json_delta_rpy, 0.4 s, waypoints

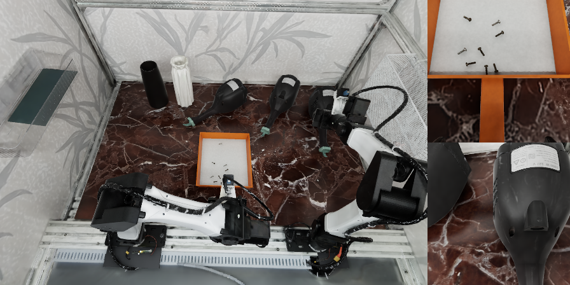R 437 -389 137, 78 -6 -63, -10 -99 -3, 89. L 102 3 104, 69 -1 -73, 0 -100 1, 69. Camera -128 41 832, 53 1 -85, 3 -100 0

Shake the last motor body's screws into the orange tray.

{"right": {"position": {"x": -50.3, "y": 2.8, "z": -26.6}, "rotation": {"roll": -0.8, "pitch": 9.6, "yaw": -1.1}, "grip": 0.97}, "left": {"position": {"x": 19.1, "y": 3.6, "z": 15.5}, "rotation": {"roll": 0.7, "pitch": -10.9, "yaw": 0.1}, "grip": 0.75}}
